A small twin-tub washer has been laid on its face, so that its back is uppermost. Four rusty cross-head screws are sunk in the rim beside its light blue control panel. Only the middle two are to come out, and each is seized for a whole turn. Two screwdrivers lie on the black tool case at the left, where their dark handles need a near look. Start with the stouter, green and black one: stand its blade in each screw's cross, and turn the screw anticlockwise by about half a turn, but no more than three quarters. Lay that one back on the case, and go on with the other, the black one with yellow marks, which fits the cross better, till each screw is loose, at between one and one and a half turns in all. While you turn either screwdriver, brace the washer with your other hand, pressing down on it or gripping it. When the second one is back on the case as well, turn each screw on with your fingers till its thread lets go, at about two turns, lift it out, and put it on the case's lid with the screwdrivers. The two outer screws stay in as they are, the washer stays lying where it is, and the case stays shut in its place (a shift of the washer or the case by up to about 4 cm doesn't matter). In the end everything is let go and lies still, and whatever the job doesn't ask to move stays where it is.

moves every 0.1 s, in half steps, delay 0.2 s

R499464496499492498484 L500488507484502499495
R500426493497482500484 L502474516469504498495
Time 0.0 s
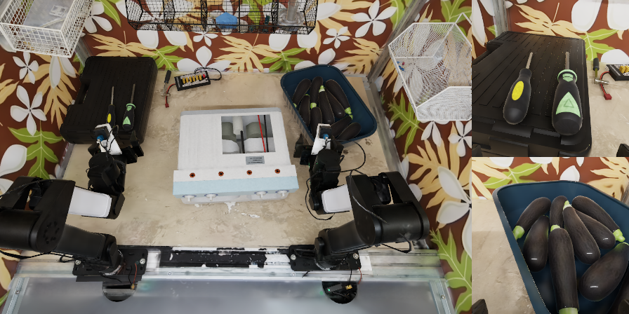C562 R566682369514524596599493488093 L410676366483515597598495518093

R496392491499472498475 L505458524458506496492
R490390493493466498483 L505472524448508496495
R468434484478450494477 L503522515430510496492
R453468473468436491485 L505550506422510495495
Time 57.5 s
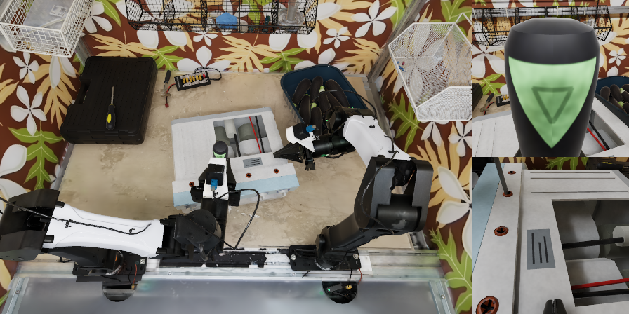C562 R527661340407537496495498600000 L492633322512500599599502488029

R511536487494496485500 L498428497500508497490
R509536486494496485500 L496420498500518493490
R509536486494496485500 L491416502499532488490
R509536486494496485500 L492426499498566487490
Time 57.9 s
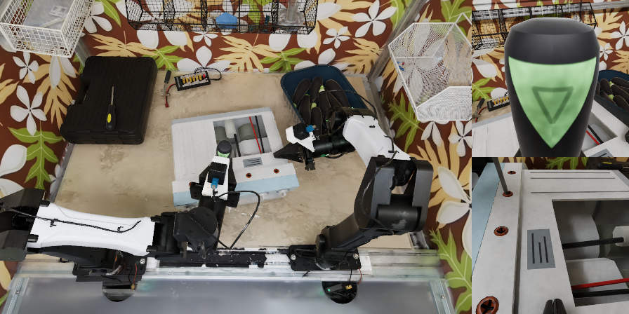C562 R527661340407537496495498600000 L494631322520501598598508480029

R511536487494496485500 L498438497498594487490
R509536486494496485500 L505460489498616491490
R509536486494496485500 L521474475498630494490
R509536486494496485500 L536480458499642498490
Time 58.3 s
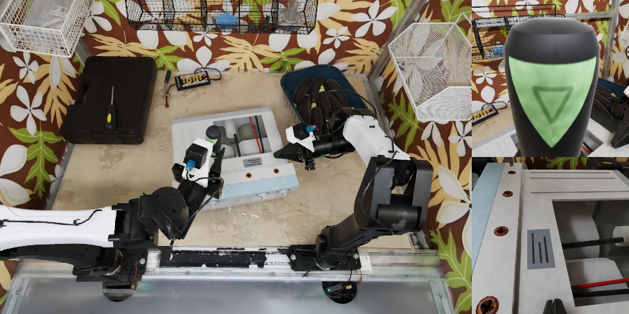C562 R527661340407537496495498600000 L489623325545502589589503455029

R511536487494496485500 L543482444499654498490
R509536486494496485500 L537476436499664496490
R509536486494496485500 L525462429500674490490
R509536486494496485500 L517450428502672486490
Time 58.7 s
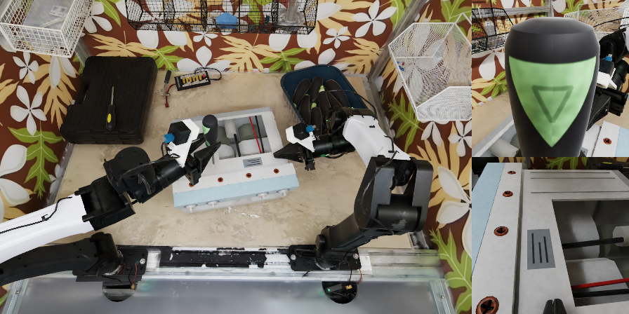C562 R527661340407537496495498600000 L490625330580507560560501420029

R509536486494496485500 L506432426506666478490
R509536486494496485500 L494418425514646472490
R509536486494496485500 L486420426520624470490
R509536486494496485500 L480432428525596474490
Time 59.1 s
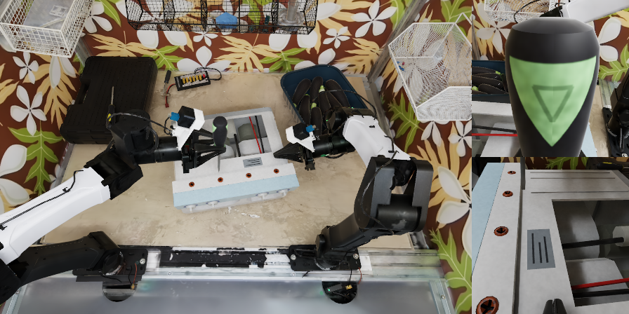C562 R527661340407537496495498600000 L494631330599512511512487402029

R509536486494496485500 L482442431526568478490
R509536486494496485500 L484448447527546480490
R509536486494496485500 L488458464527530483490
R511536487494496485500 L493472478524518485490
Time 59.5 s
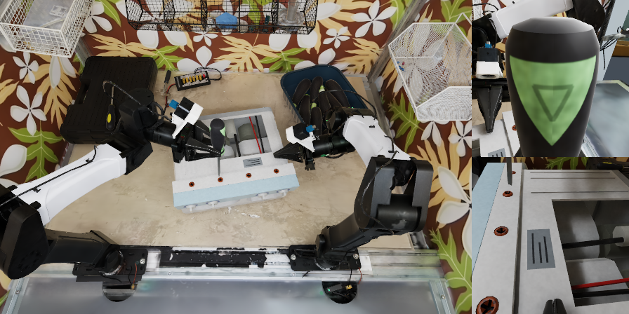C562 R527661340407537496495498600000 L493629325595503469470485406029

R509536486494496485500 L494480485521510487490
R509536486494496485500 L496488488519506489490
R511536487494496485500 L496496491516504491490
R509536486494496485500 L498490494514504492490
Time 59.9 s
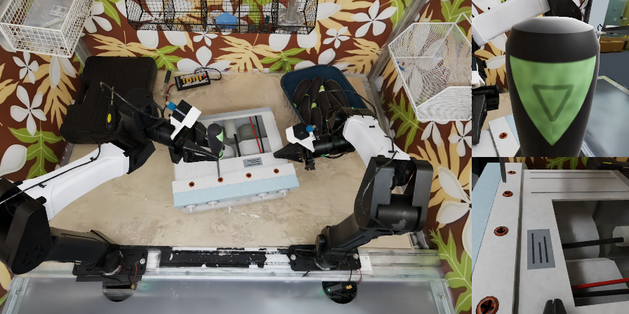C562 R527661340407537496495498600000 L492629322592501461461491408029

R509536486494496485500 L498484494514504492490
R511536487494496485500 L498478494516502491490
R509536486494496485500 L498476494516502491490
R509536486494496485500 L498476494516502491490
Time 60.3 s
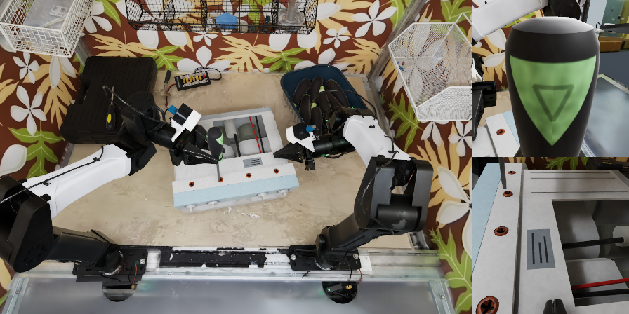C562 R527661340407537496495498600000 L492631322592501460460490409029

R511536487494496485500 L498476494516502491490
R509536486494496485500 L498478494514502492490
R509536486494496485500 L499480496511502495490
R509536486494496485500 L498482497509500496490
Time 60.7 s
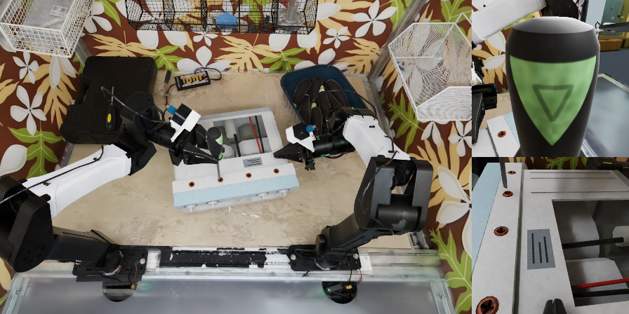C562 R527661340407537496495498600000 L492630322591501460460493409029

R509536486494496485500 L499484498506500495490
R509536486494496485500 L499486498
R509536486494496485500 L499488498
R509536486494496485500 L499494498
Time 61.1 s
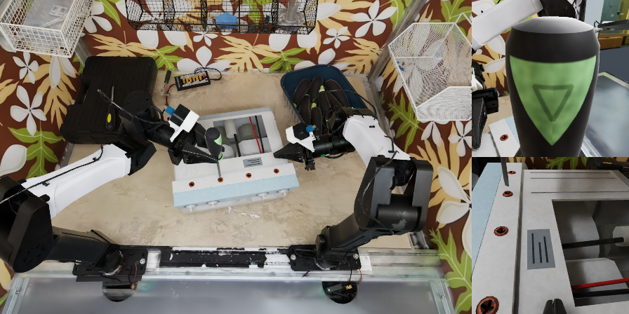C562 R527661340407537496495498600000 L492629322591500459459497409029

R509536486494496485500
R509536486494496485500
R509536486494496485500
R509536486494496485500
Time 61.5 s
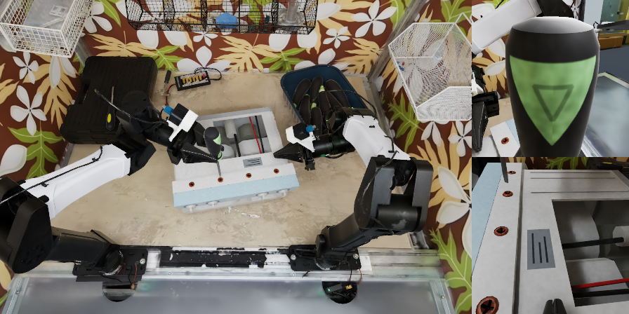C562 R527661340407537496495498600000 L492628321591500459459498409029

R509536486494496485500
R509536486494496485500
R509536486494496485500 L499510498500504500490
R509536486494496485500 L496516495500510500490
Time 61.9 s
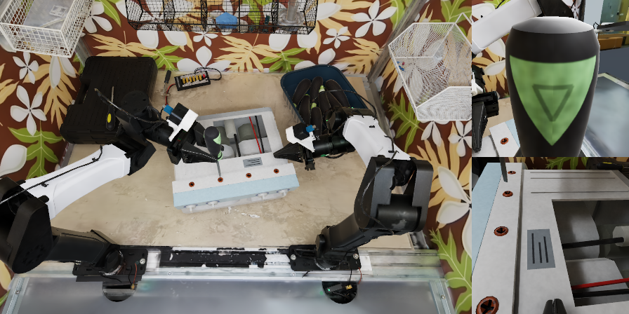C562 R527661340407537496495498600000 L492628321591500459459498409029

R509536486494496485500 L496520495500510500490
R511536487494496485500 L497528500497508502490
R511536487494496485500 L498534504494504505490
R509536486494496485500 L498536504494502505490
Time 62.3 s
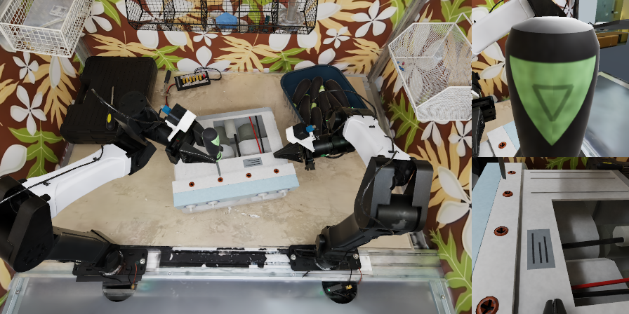C562 R527661340407537496495498600000 L491627320590499456456501410029

R509536486494496485500 L499540506492500506490
R509536486494496485500 L499544506492500506490
R511536487494496485500 L501546504492500506490
R509536486494496485500 L501550504492498506490
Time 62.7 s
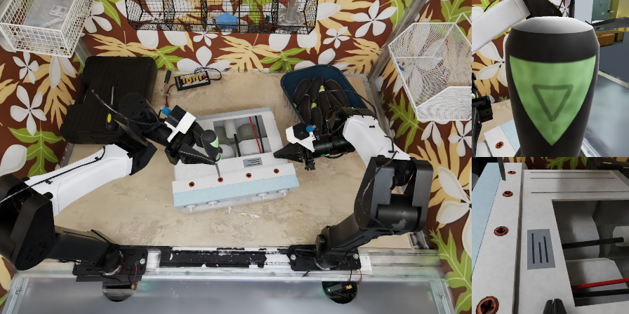C562 R527661340407537496495498600000 L491627320589500454454502411029

R509536486494496485500 L502550506491498504490
R509536486494496485500 L501550504491498504490
R509536486494496485500 L502542506491498504490
R509536486494496485500 L502532506494500505490
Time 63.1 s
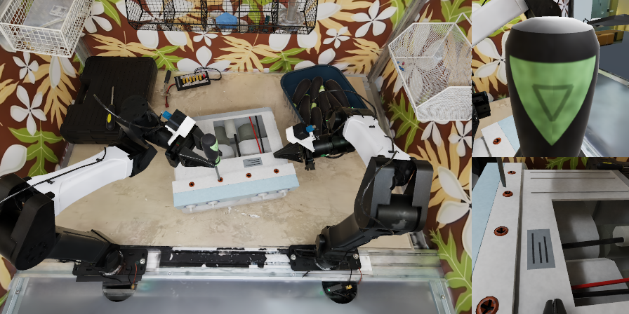C562 R527661340407537496495498600000 L491630319589500454454502411029

R509536486494496485500 L502528506494500505490
R509536486494496485500 L502528506492500506490
R509536486494496485500 L503526508491498504490
R509536486494496485500 L503526508491498504490
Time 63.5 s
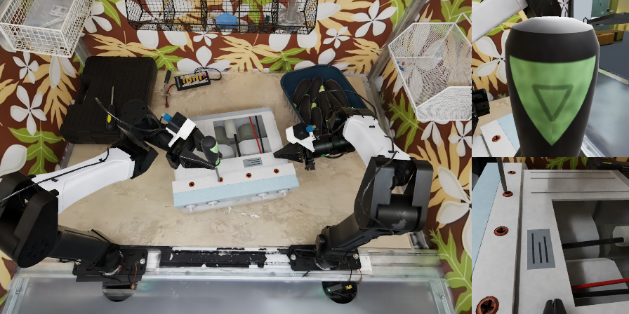C562 R527661340407537496495498600000 L490632319589500454454502411029

R509536486494496485500 L502526506489498505490
R511536487494496485500 L502526506491498504490
R509536486494496485500 L502526506492498506490
R509536486494496485500 L502526506490498507490
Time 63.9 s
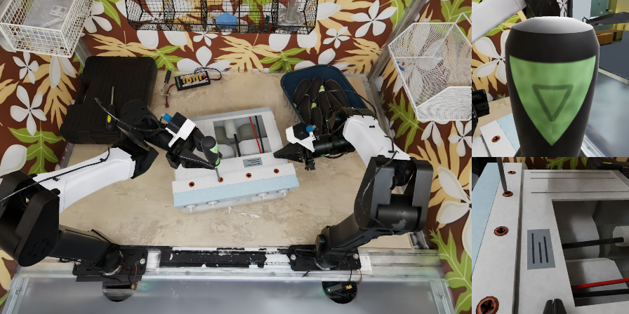C562 R527661340407537496495498600000 L490632319588500453453503412029

R509536486494496485500 L502526506490498507490
R509536486494496485500 L503524508489498505490
R509536486494496485500 L503526508489498505490
R511536487494496485500 L503526508489498505490
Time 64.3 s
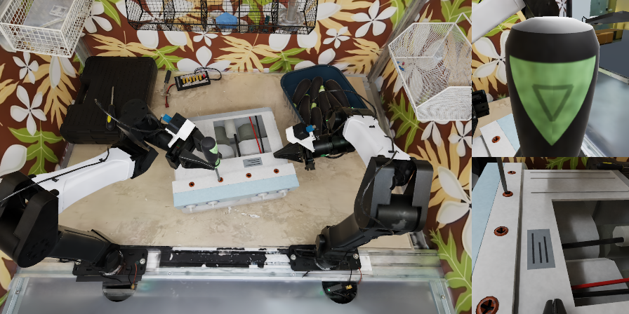C562 R527661340407537496495498600000 L490632319588500453453504412029

R511536487494496485500 L503526508489498505490
R509536486494496485500 L502526506489498505490
R509536486494496485500 L502526506489498505490
R509536486494496485500 L502526506489498505490
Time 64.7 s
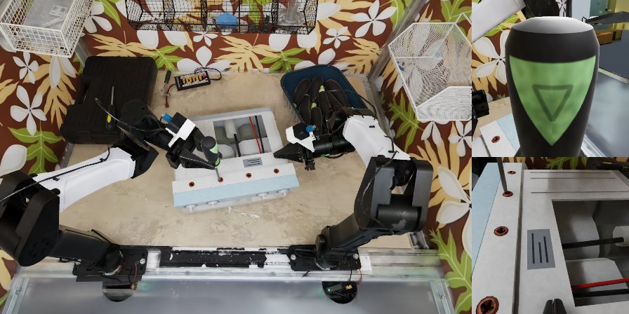C562 R527661340407537496495498600000 L490632319588500453453503412029

R511536487494496485500 L502526506489498505490
R511536487494496485500 L502526506489498505490
R509536486494496485500 L502526506489498505490
R509536486494496485500 L502526506490498507490
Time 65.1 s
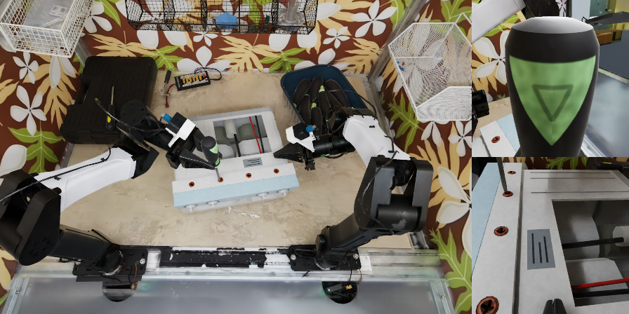C562 R527661340407537496495498600000 L490632319588500453453503412029

R509536486494496485500 L502526506490498507490
R509536486494496485500 L502526506490498507490
R509536486494496485500 L503526508489496505490
R509536486494496485500 L503526508489496505490
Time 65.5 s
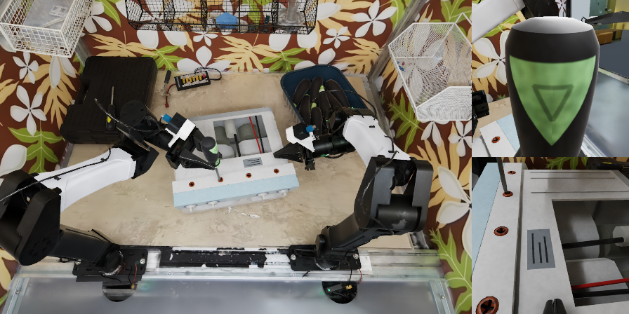C562 R527661340407537496495498600000 L490632319588500453453504412029

R511536487494496485500 L503524508489498505490
R509536486494496485500 L508516514488490507490
R509536486494496485500 L515506521488480507490
R509536486494496485500 L514508519489474505490
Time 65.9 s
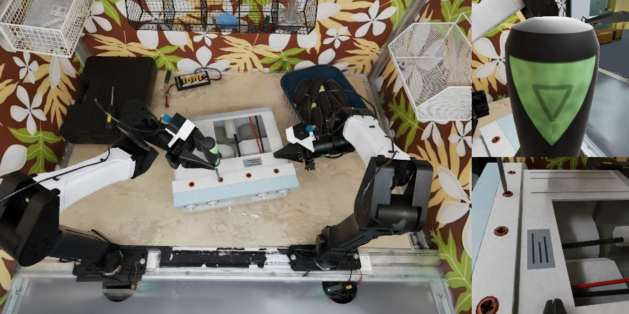C562 R527661340407537496495498600000 L490632319588500453453504412029

R511536487494496485500 L512514516491468504490
R509536486494496485500 L505518511495486504490
R509536486494496485500 L502520503497506502490
R509536486494496485500 L500522500497516502490
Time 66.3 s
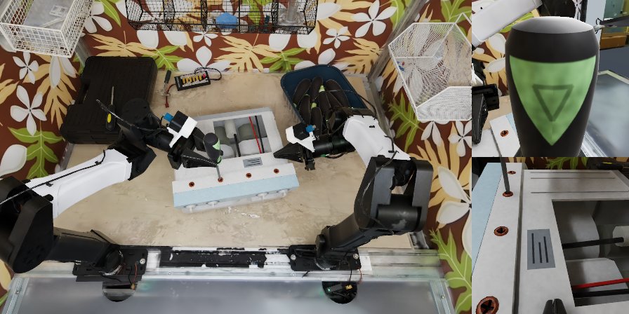C562 R527661340407537496495498600000 L491632321592500461461500408029

R509536486494496485500 L500524497495518504490
R511536487494496485500 L498516494497512502490
R509536486494496485500 L499516496495508504490
R509536486494496485500 L500516500494504505490
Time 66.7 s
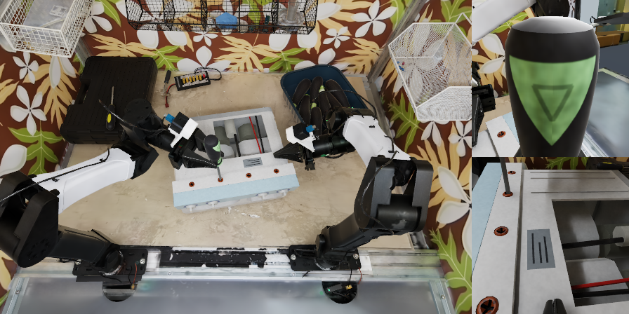C562 R527661340407537496495498600000 L491633321590500457457501410029

R509536486494496485500 L501516502491502504490
R511536487494496485500 L501516502491502504490
R511536487494496485500 L501516502491502504490
R509536486494496485500 L500516500492502506490
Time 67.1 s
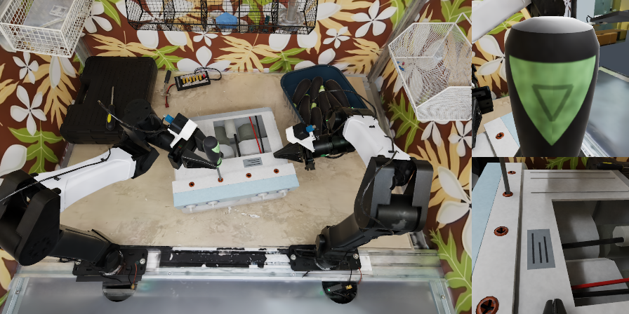C562 R527661340407537496495498600000 L491633320589500455455503411029

R509536486494496485500 L500516500492500506490
R509536486494496485500 L500516500492500506490
R509536486494496485500 L500514500494500505490
R509536486494496485500 L500514500494500505490
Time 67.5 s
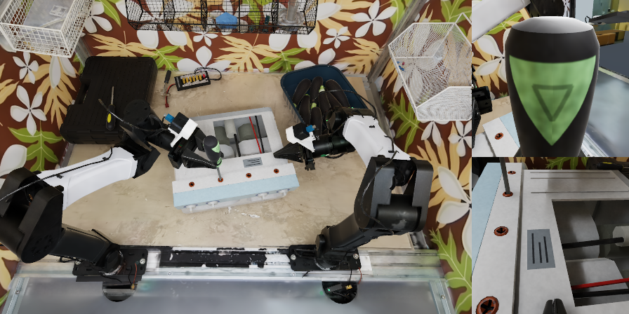C562 R527661340407537496495498600000 L491633320589500454454502411029

R511536487494496485500 L500514500492500503490
R511536487494496485500 L500514500492500503490
R509536486494496485500 L500516500491500504490
R509536486494496485500 L500516500492500506490
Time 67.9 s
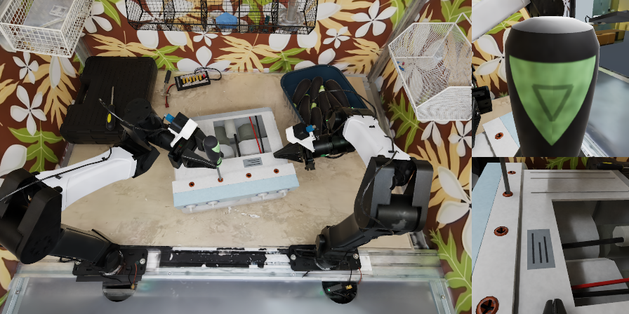C562 R527661340407537496495498600000 L491633320589500454454502411029

R511536487494496485500 L500516500492500506490
R509536486494496485500 L500516500492500506490
R509536486494496485500 L502514499494500505490
R509536486494496485500 L502514499492500503490
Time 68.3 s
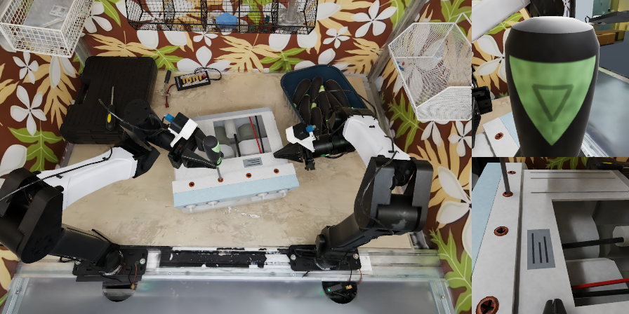C562 R527661340407537496495498600000 L491633320589500454454503411029

R509536486494496485500 L500514500491500504490
R511536487494496485500 L501516502491500504490
R509536486494496485500 L501516502491500504490
R509536486494496485500 L500516500492500506490
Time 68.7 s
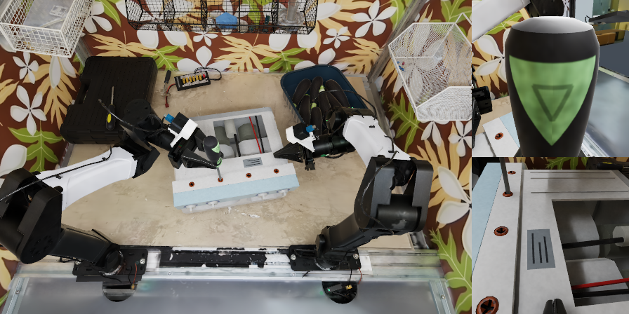C562 R527661340407537496495498600000 L491633320589500454454503411029

R511536487494496485500 L500516500492500506490
R509536486494496485500 L502516499492500506490
R509536486494496485500 L502514499494500505490
R509536486494496485500 L500514500494500505490
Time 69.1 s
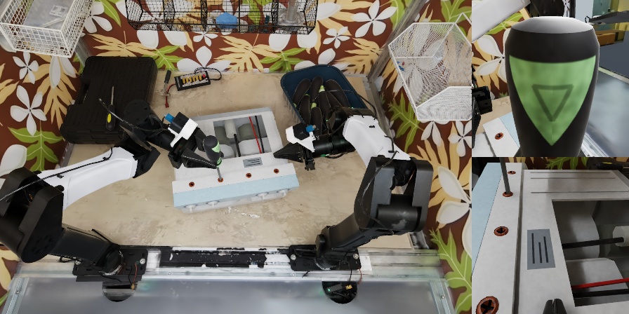C562 R527661340407537496495498600000 L491633320589500454454502411029

R509536486494496485500 L500514500492500503490
R509536486494496485500 L500516500491494504490
R511536487494496485500 L502518499491488504490
R511536487494496485500 L502518499491478504490
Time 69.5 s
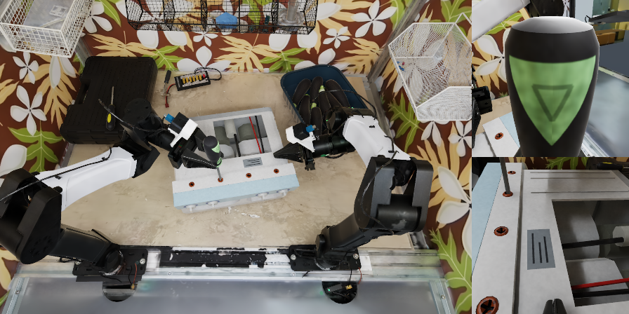C562 R527661340407537496495498600000 L491633320589500454454503411029

R509536486494496485500 L503516500491472504490
R509536486494496485500 L502516503491458504490
R509536486494496485500 L505516506489446505490
R509536486494496485500 L503516508489438505490
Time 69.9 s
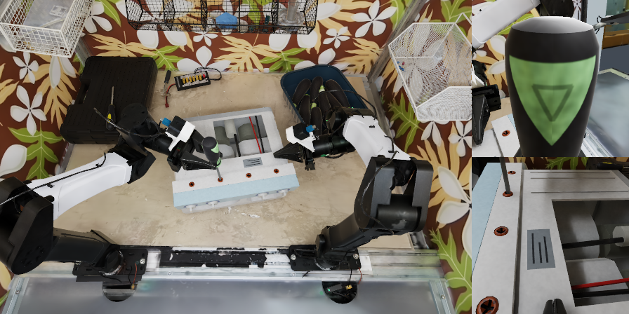C562 R527661340407537496495498600000 L491633320593499464464504407029

R509536486494496485500 L504516512489434505490
R509536486494496485500 L505516514488434507490
R511536487494496485500 L503516515486432505490
R511536487494496485500 L502516516488432504490
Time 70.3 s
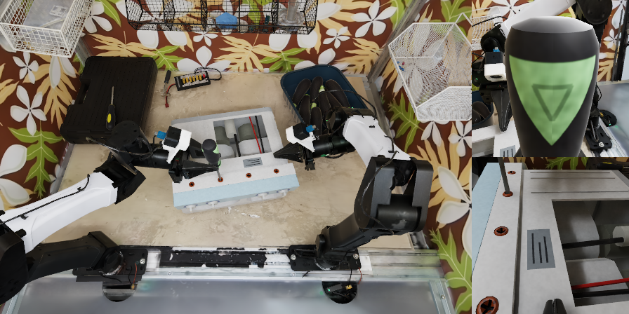C562 R527661340407537496495498600000 L491633320600498492493504400029

R509536486494496485500 L500516517488430504490
R509536486494496485500 L500516517488430504490
R511536487494496485500 L499516518490430503490
R509536486494496485500 L496516518490430503490
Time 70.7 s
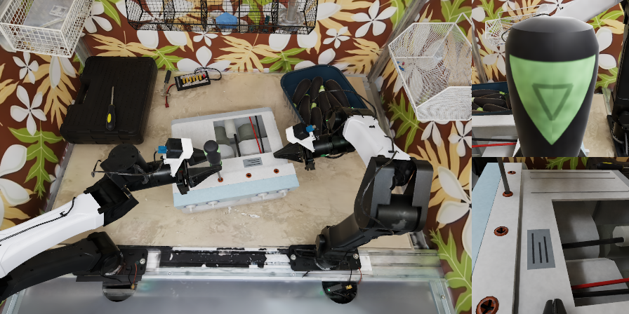C562 R527661340407537496495498600000 L492633320597499525525503403029

R509536486494496485500 L494516519490430500490
R509536486494496485500 L490512520492430499490
R509536486494496485500 L489510518493428498490
R511536487494496485500 L489508518493428498490
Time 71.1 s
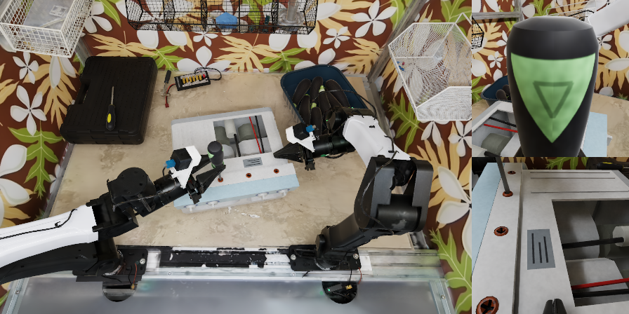C562 R527661340407537496495498600000 L492633321583499555555504417029

R509536486494496485500 L487508519493428498490
R509536486494496485500 L486508518493428498490
R509536486494496485500 L485508516495428496490
R509536486494496485500 L482506513496428495490
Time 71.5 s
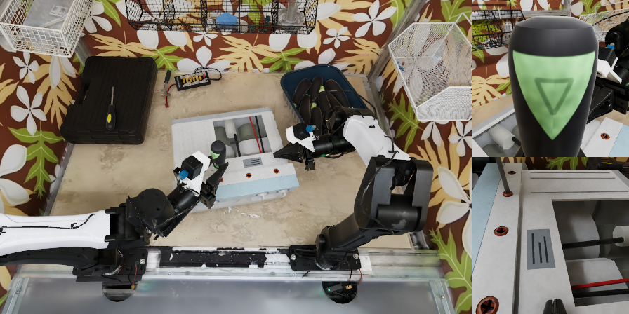C562 R527661340407537496495498600000 L493633322561499579579504439029

R509536486494496485500 L481506511496428495490
R511536487494496485500 L480506510498430494490
R511536487494496485500 L480508507496430495490
R509536486494496485500 L484510505499452496490
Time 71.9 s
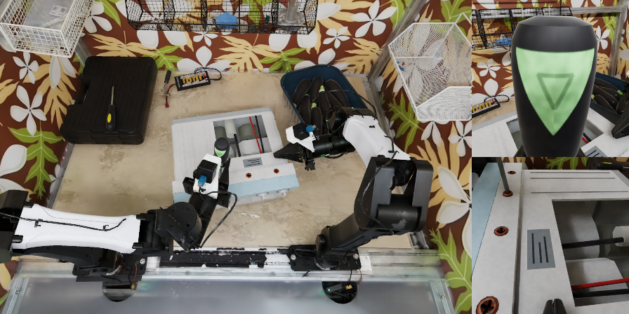C562 R527661340407537496495498600000 L493633323530500595595504470029

R509536486494496485500 L486508501499472496490
R509536486494496485500 L489504498499500496490
R511536487494496485500 L493498498498516497490
R509536486494496485500 L496482498498520497490
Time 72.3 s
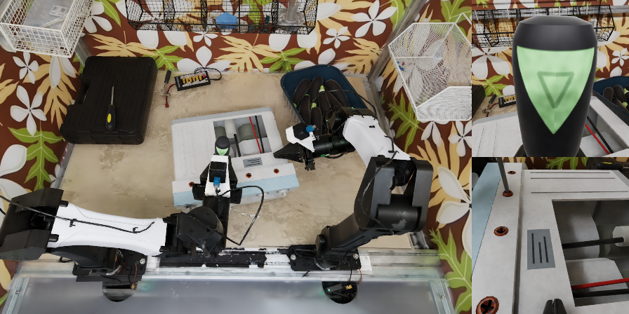C562 R527661340407537496495498600000 L493633323509499600600504491029

R509536486494496485500 L498464497498520497490
R509536486494496485500 L498448497499512496490
R509536486494496485500 L495430496500508493490
R509536486494496485500 L493424498500518490490
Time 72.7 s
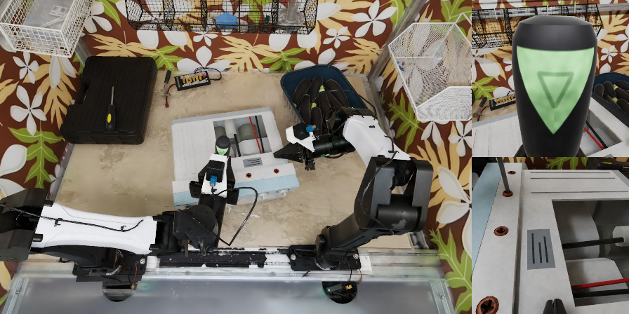C562 R527661340407537496495498600000 L493633323518501598598506482029

R509536486494496485500 L490422497499532488490
R511536487494496485500 L517432500498554487490
R509536486494496485500 L547444503498570487490
R509536486494496485500 L577460503496584488490
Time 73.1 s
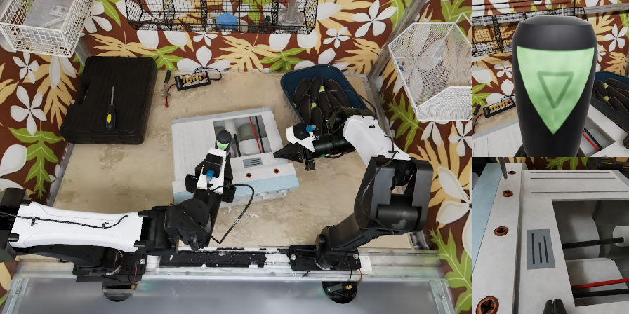C562 R527661340407537496495498600000 L493626323527502596596508473029

R509536486494496485500 L592468494496594488490
R509536486494496485500 L597464486497598485490
R509536486494496485500 L598452478497602482490
R509536486494496485500 L575446467497602480490
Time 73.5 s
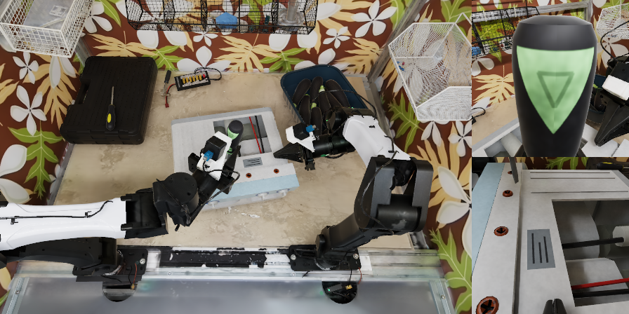C562 R527661340407537496495498600000 L501627329557507582582508443029

R509536486494496485500 L552442459499602478490
R509536486494496485500 L530440453501588477490
R509536486494496485500 L522440449502574476490
R511536487494496485500 L519444449503558478490
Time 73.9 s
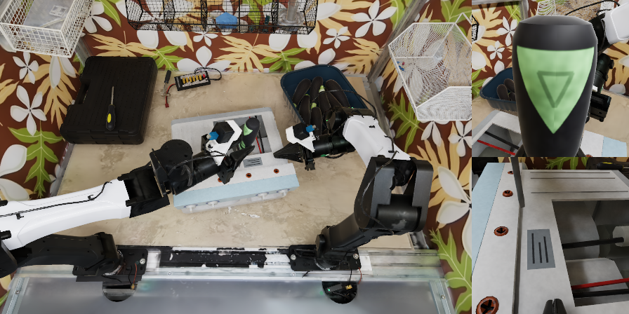C562 R527661340407537496495498600000 L508630331585512552552503415029

R509536486494496485500 L515446459506546478490
R509536486494496485500 L508446470509532476490
R509536486494496485500 L505450479511522477490
R509536486494496485500 L501456482511516477490
